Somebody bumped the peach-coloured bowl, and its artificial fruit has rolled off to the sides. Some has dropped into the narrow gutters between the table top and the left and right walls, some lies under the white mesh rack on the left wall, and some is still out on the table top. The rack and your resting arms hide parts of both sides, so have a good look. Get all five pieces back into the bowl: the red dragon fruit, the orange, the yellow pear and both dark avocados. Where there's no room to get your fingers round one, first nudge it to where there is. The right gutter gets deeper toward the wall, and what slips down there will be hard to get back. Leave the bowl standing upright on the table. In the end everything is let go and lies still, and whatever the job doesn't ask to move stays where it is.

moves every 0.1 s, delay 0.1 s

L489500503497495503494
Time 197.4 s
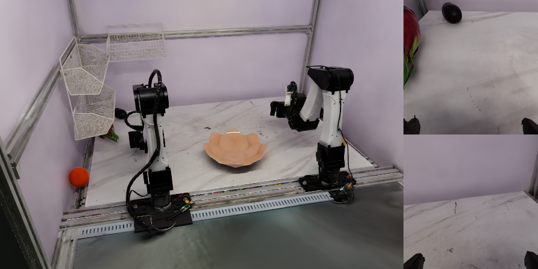C531 R592657581489511599599506510093 L436673535468541586594506533093

L478500506493489506494
L468499509490485509488
L463500509488482511488
L461505505486480511488
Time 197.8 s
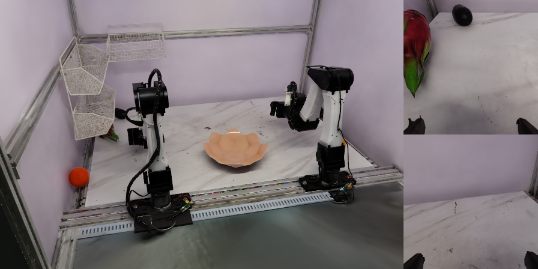C531 R592657581489511599599506510093 L431671538459542581591511540081

L462509502484480511488
L471508499487485508490
L474506498489486508491
L476505498490487507495
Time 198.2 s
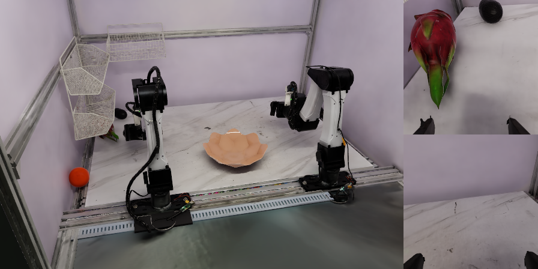C531 R592657581489511599599506510093 L422672540443546569582524552064

L476504500490487507500
L479501500492489506500
L481501498493490506500
L483503498493492505500
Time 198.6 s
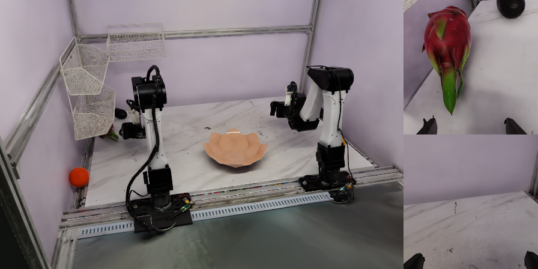C531 R592657581489511599599506510093 L417672542435547560575532557061

L484503498494492505500
L484502499494492504500
L485500500495492504500
L486500500495493504500
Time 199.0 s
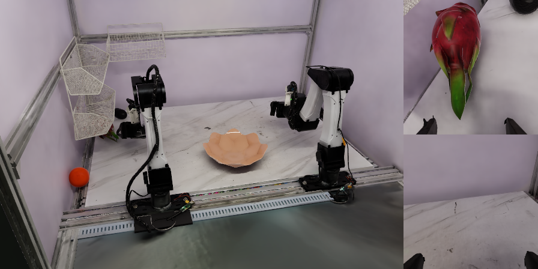C531 R592657581489511599599506510093 L413673542430547554571537560061

L489501498496495503500
L492502497497496502500
L493502497497497502500
L494502498498497502500
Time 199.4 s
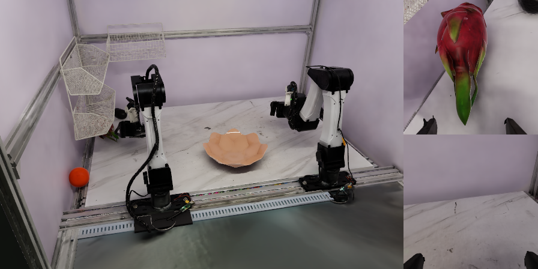C531 R592657581489511599599506510093 L412672542427546551568540561061

L495502498498498501500
L495501499498498501500
L496500500
L497499500
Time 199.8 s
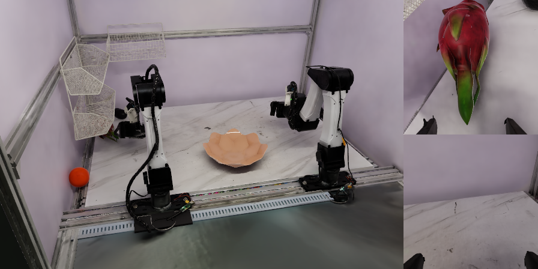C531 R592657581489511599599506510093 L411673542426547549567541562061

hold
hold
hold
hold
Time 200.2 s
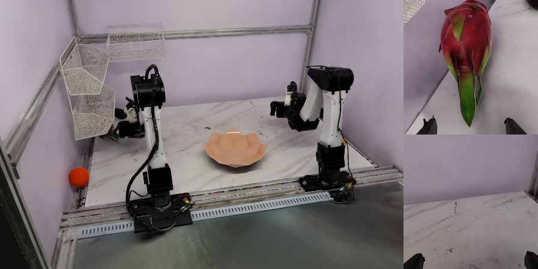C531 R592657581489511599599506510093 L410673542426547548566542562061

hold
R514505502498501500500 L493504505501499500500
R528509504496501500500 L486507509
R528510504496502500500 L487506509
R530513504494501501494 L487504511
R528516504493499501494 L487502515505501500500
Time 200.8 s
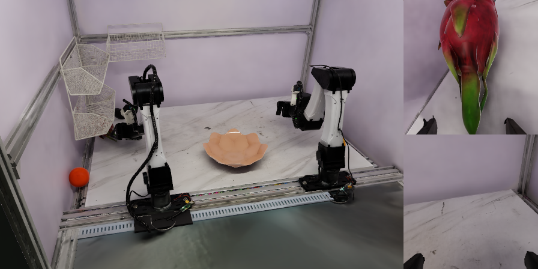C531 R600658583493513599600507506092 L406676542424548545565544563061

R533519505492499501495 L484503519505502499500
R539519507492500501491 L485504518505502499500
R536519508492499501494 L487503517504503499500
R534516510492498501500 L490502517504503500500
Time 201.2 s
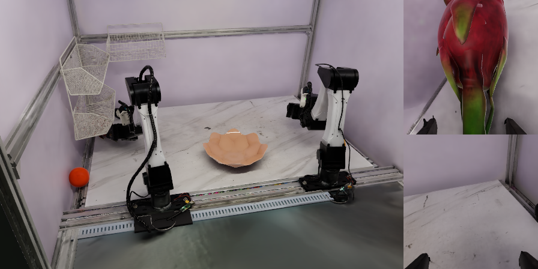C531 R613663583496520598600509502081 L400679545424548544564543564061

R534516511493498501492 L492501515504503500500
R535517511492498501494 L494501513504503500500
R535519511492499501495 L496500512504503500500
R535520511491499501495 L498498510504503500500
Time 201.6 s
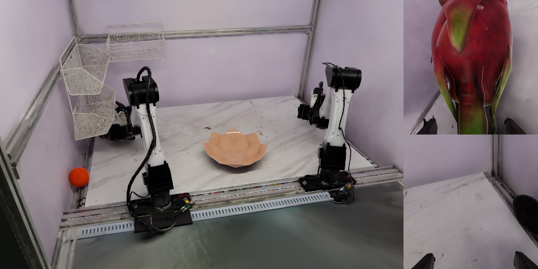C531 R626668586498526597599511499073 L397680548424548544564543564061

R535520512491499501495 L500497509504503500500
R536520512491499501500 L502497507503503500500
R536521513490499501500 L502497507503503500494
R535522514490499502500 L502497506503502500494
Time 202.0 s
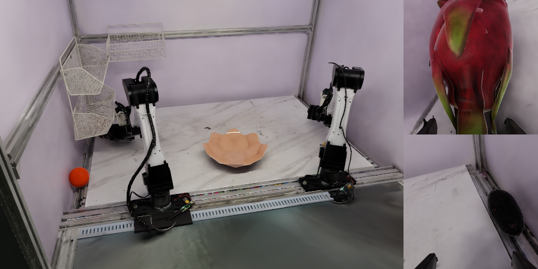C531 R639672590500533594599512495069 L397681548424547544564543564060

R529521513491499502500 L502497507503502499488
R523521513491499502500 L501497506503502499488
R519521514491499502500 L501498505502502500488
R512515511493499501500 L501499502501501500488
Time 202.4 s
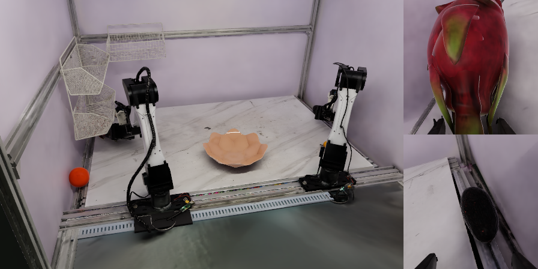C531 R649677594501539592599513493069 L397680550425547547565541564044

R507510506495499501500 L501500500500500500488
R502508500497499501500 L506497496500500500488
R501506500 L512494493500500500488
R502504501 L523491488500500500488
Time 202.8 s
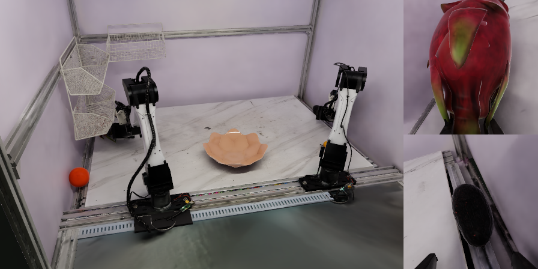C531 R651679596501543590599514492069 L397680550425546547565541564028

R502504501 L533488484500499500488
R502503501 L541485483501498500488
R502500501 L542484483501497501490
L541485481501496501491
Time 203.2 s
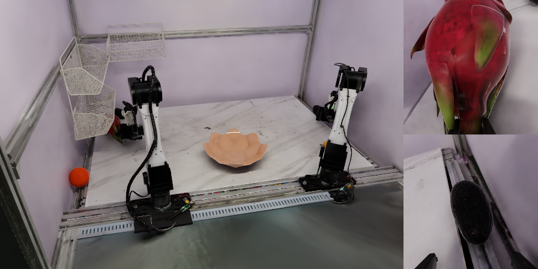C531 R651680596500544590599515493069 L408679548427547550568541561017

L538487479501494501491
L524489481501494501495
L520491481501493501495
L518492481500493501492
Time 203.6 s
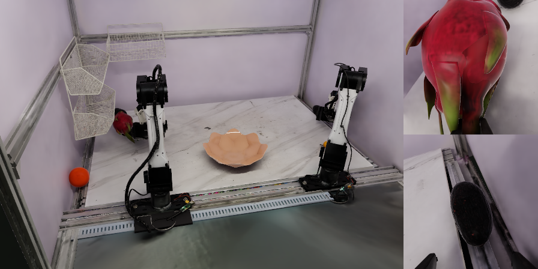C531 R651680596500544590599514493069 L421676546428547551569540560012

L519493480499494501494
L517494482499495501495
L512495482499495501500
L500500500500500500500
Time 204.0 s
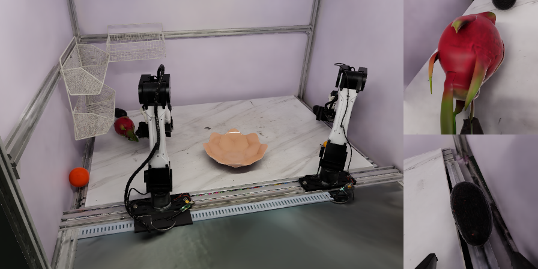C531 R651680596500544590599514493069 L427675544427546551568539562000

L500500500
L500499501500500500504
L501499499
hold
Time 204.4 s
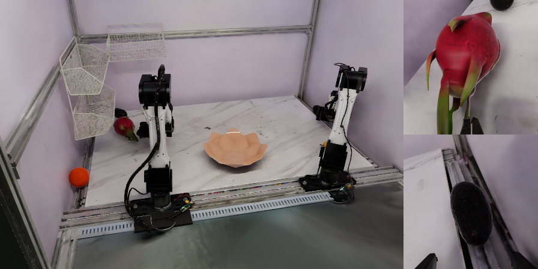C531 R651680596500544590599514493069 L428675545428546551569538562000

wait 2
R500502509 L496495501496501496531
R500505518 L492489503493503491531
R499508530 L488485505491504486540
R497513534 L487482504490505483540
R494515533 L490487502488506481540
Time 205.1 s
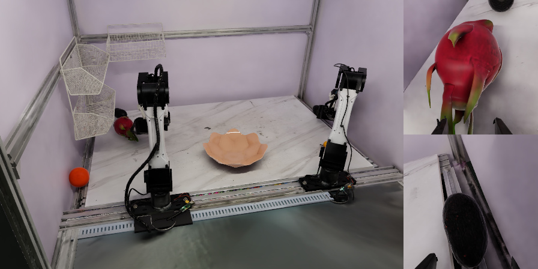C531 R654680602501542591599513493069 L424671548432554550572536559050

R492515529 L493494499486507479532
R493513521498501501500 L495498496484507479518
R495511515498502501500 L496498495485506479507
R495509508498502501500 L502502493487505485500
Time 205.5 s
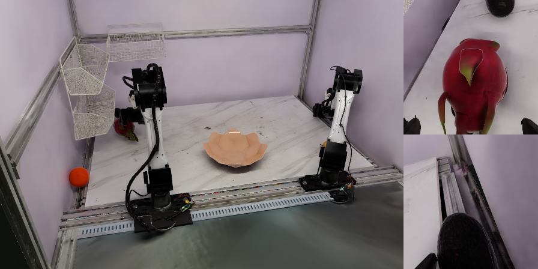C531 R653683612499542591599513495069 L419665552445568548580527554092

R495507504498501501500 L506511490489504490500
R495506502498501501494 L510519486490503493500
R494505501498501501494 L507516488492502495500
R494505501499501501488 L506511491495502497500
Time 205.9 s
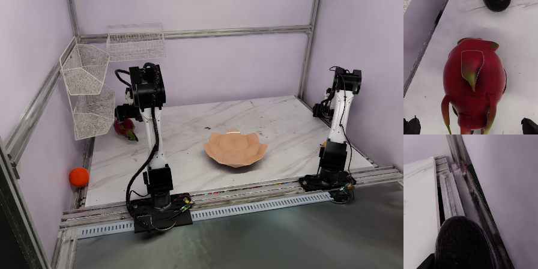C531 R653684613500543590599513494065 L418664552453575545584522550092

R494505501499501501488 L504508493496501498500
R495504501499500501488 L503506494497501499500
R497504500499500501488 L502505495
R499504500499500501488 L501504496
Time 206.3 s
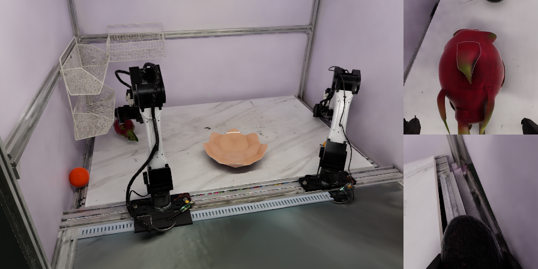C531 R652684613501543590599513493052 L419665550455578544585522548092

R499504500499500501488 L500502497
R499504499499500501494 L500500499
R499504499499500501494
R499504499499500500494
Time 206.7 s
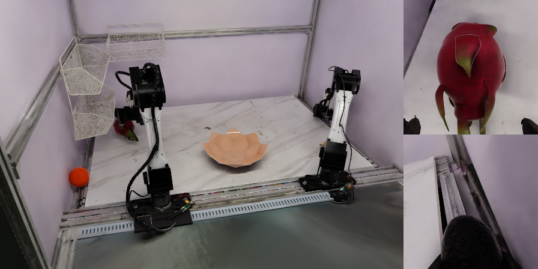C531 R652684614501543590599513493050 L420667549455579543585522548092

R499504498499500500504
R499504498
R499503498
R496497496
R494489494
R489477489
R485465484
R479457479
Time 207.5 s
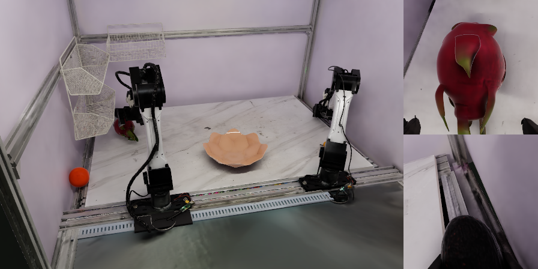C531 R651684612502545589599513492050 L420667549455579543585523548092

R472451478
R470456481503497501500
R472461482504498500500
R482466483505501499500
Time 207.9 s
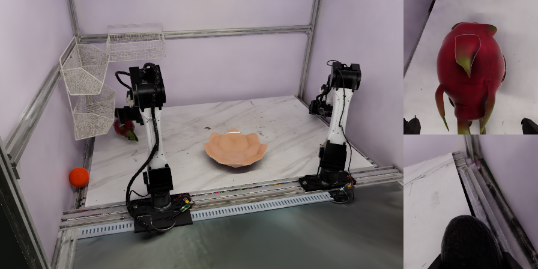C531 R642677605499548588599514493050 L420667549455579543585523548092

R485470483505502499500
R487470487506501498500
R493469493507501498500
R496468495507502498500
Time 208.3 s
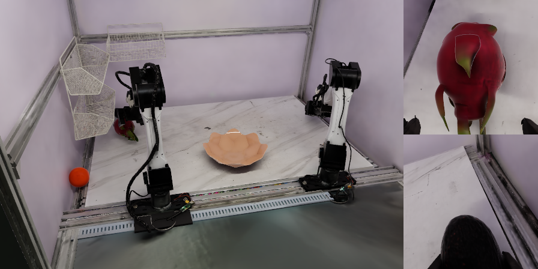C531 R635675599498550587599515494050 L420667549455579543585523548092

R497469496508502498500
R496469496508501498500
R496470496507501498500
R497468497508501498500
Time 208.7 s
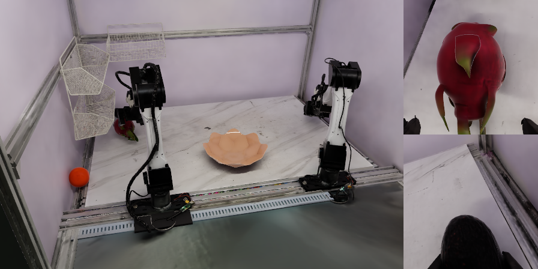C531 R633675597499550587599515493050 L420667549455578543585523548092

R496468497508501498500
R496470496508501498500
R499472498508501498500
R501472500508501498500
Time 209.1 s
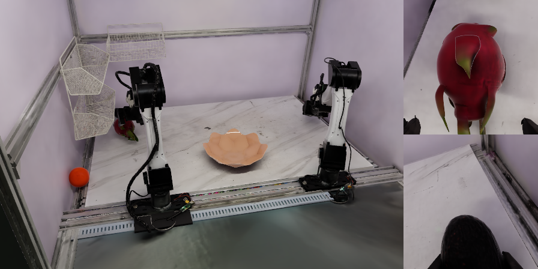C531 R631674596499550587599515493050 L420667549455578543585523548092

R503471503508501498500
R503470503508501498500
R503470503508501498500
R503470503508501498500
R502474503508501499500
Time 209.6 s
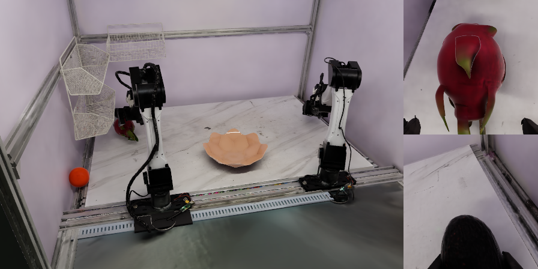C531 R631672595500549587599514493050 L420666549455578543585523548092

R502484502505500499500
R501495500
hold
hold
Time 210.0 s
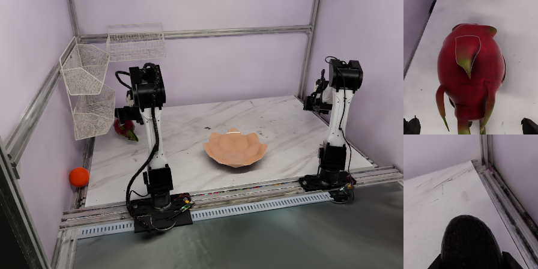C531 R631666596500544590599514493050 L420666549455578543585523548092

hold
hold
hold
hold
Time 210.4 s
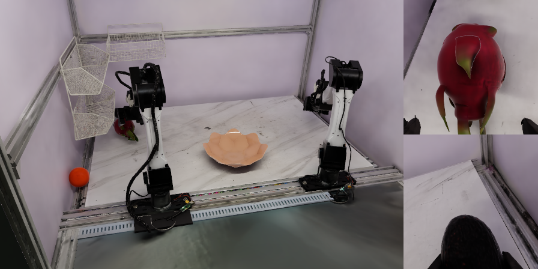C531 R631667596500544590599514493050 L420666549455578543585523548092

hold
R489498491 L497503504
R477495482498499499500 L493507507
R469493476497499499500 L491510510
R465490476497499499500 L487515514
R467495473495500499500 L485519518
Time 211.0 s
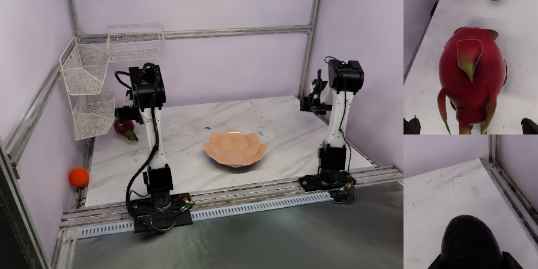C531 R624663591498544590599512496050 L419667550454578544585523548092

R469503470493501499500 L484520521
R470505469491501499500 L485518522
R470505469491502499500 L486518522
R471505469491502499500 L487518522
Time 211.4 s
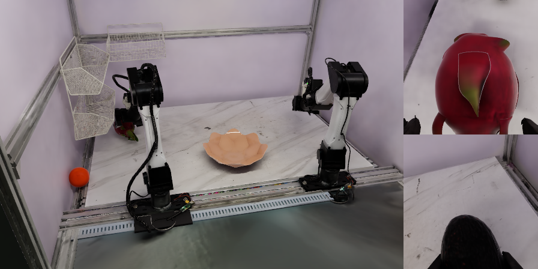C531 R612659583496545589599510499050 L414671554453578542584524549092

R471506467491502499500 L489517520
R473508466491502499500 L490517518
R474509467491502498500 L491516517
R474509467491502498500 L492514515
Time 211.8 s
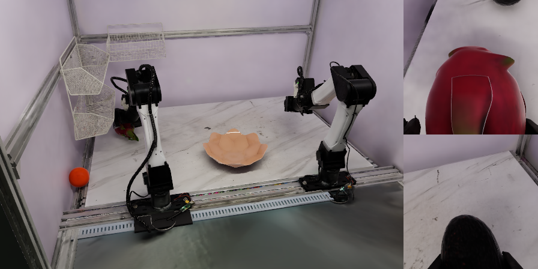C531 R600656574494547588600510502050 L411675559453578543584524549092

R474508467491502498500 L493513513
R475508466491503497500 L495513511
R477509466491503497500 L496512509
R478510466491503496500 L497511508
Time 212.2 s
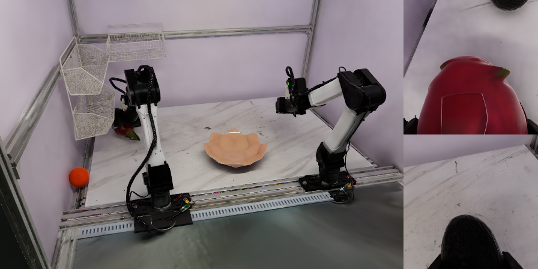C531 R588654565491550586599509505050 L409676561453577543584524549092

R479509466491503496500 L498510507
R479508467492503496500 L498509506499501498494
R479505468493503496500 L499510506499501498494
R479501470495503496500 L499511505499501498488
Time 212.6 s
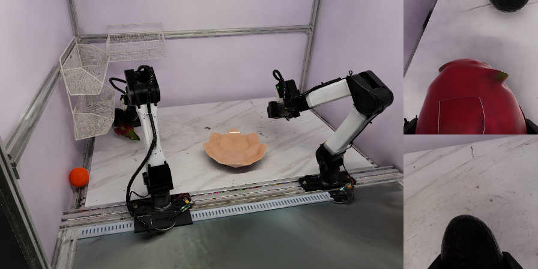C531 R577656554488555583599508509050 L409676562453577543584524549089

R477497472496503497500 L500511503499501498488
R477495472497503497500 L501510500498501498488
R478496473497503497500 L501509498498500498488
R479499472497503496500 L502509497497500498494
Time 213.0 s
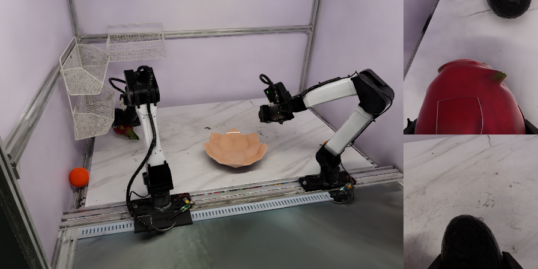C531 R565655544485557581599507514050 L408676563453576544584523549085

R479503473496503495500 L503509496497500498494
R479505472496502494500 L503509496497500498494
R479506473497502494500 L507506493497501498504
R479506472498502494500 L510503492497501498500
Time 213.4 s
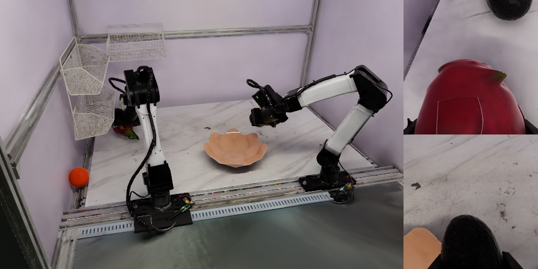C531 R554654534481560578598507518050 L407676564453576544584523549085

R479507473498501494500 L513501490497501498500
R479510474499501494500 L519496487497500498500
R480513475500501494500 L523491482497500498500
R480515475500500493500 L528487480497500498500
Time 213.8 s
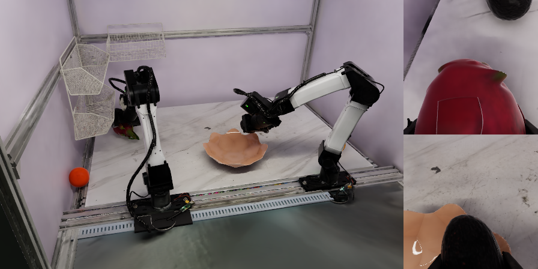C531 R544657524478562575597506523050 L408676563453576544584523549085

R481521477500500493500 L528482480
R483525480501500492500 L525479482
R486526483502500492500 L520477484
R490530488503500492500 L513477489501498502500
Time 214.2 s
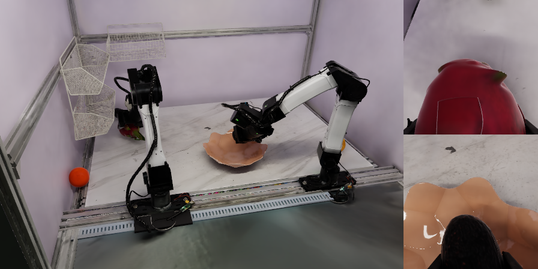C531 R536664516478565573596502527050 L416676559457580542586522546085

R491531493503501494500 L506478493502497503500
R494527498504502495500 L501478496504497503500
R498524500504502495500 L499477497504497503500
R501514501504502496500 L498477497504497504500
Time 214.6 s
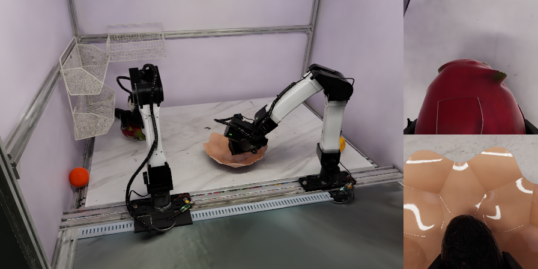C531 R532673512480566572596498529050 L419676557458581540586522545085

R504508502504502496500 L498477498504497504500
R507506503503502495514 L498478499505498504500
R508506503503502494511 L498481502505498503500
R509507502503502494507 L498488503504499502500
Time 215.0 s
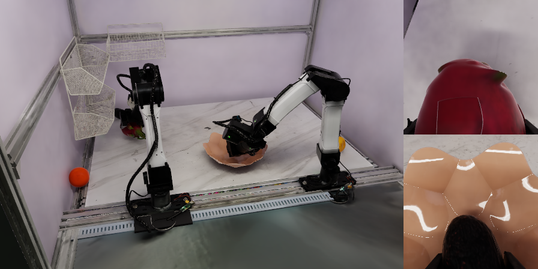C531 R531675512479565573596500529058 L419672556456580541585523547085

R509506502503501494500 L498495504
R507504501502501495500 L498499504
R505502500501500496500 L499499504
R506492496 L499499504
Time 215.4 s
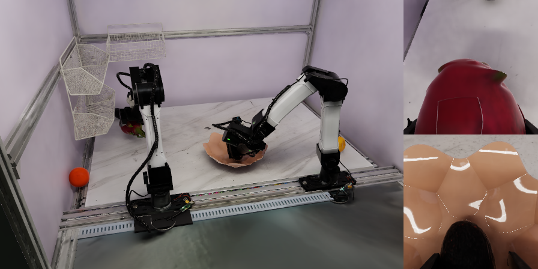C531 R532676513482564574596496527061 L419670556455579541585523548085

R505481492 L499500503
R506467486 L500500502
R504453484499500503500
R503455487499500505500
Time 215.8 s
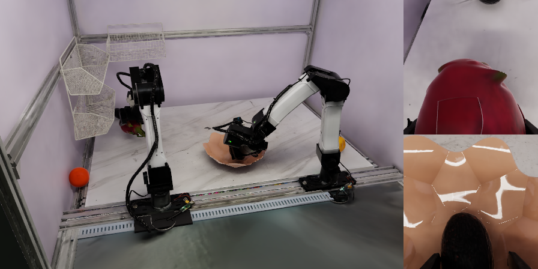C531 R535673510484565574595491528061 L419670557454578543584523549085

R507459485497500503500
R511466484495500501500
R510467482494499501500
R508471485494499502500
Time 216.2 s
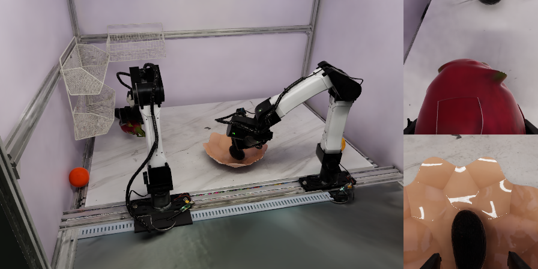C531 R536662505482565573595494529061 L419670557454578543584523549085

R508476486493499502500
R507482487493499501500
R505484487493499501500
R503484488493499502500
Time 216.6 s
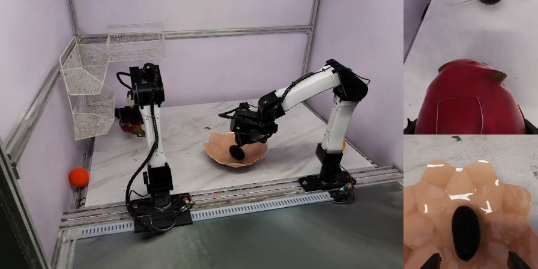C531 R538656502482567572595494530061 L419670557454578543584523549085

R502485489494499503500
R502485490494499503500
R502485490494498503500
R501485490494499504500
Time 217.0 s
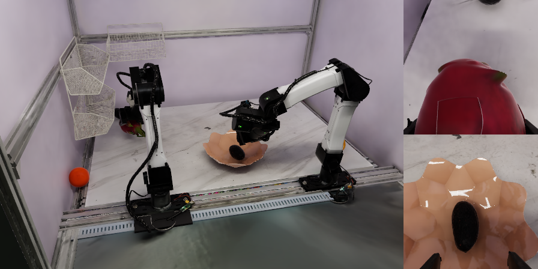C531 R539653500482569570595494531061 L419670557454578543584523549085

R500487492494499504500
R499490493495499504500
R499492495495499503500
R499492495495499504500
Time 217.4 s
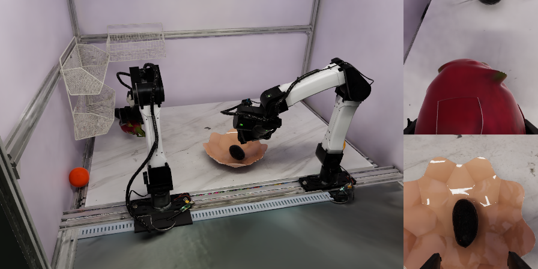C531 R539652499481570569595494531061 L419670557454578543584523549085

R498492495496499504500
R498492495496499504500
R498493496497499503500
R498496497497500502500
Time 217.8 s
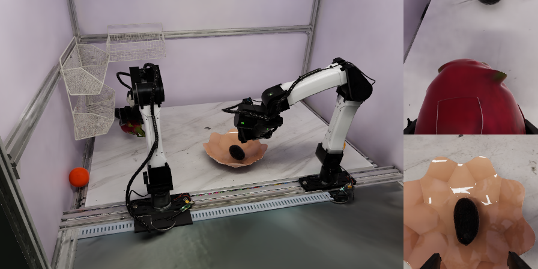C531 R539650498480571568595497532061 L419670557455578543585523548085

R499498498
hold
hold
hold
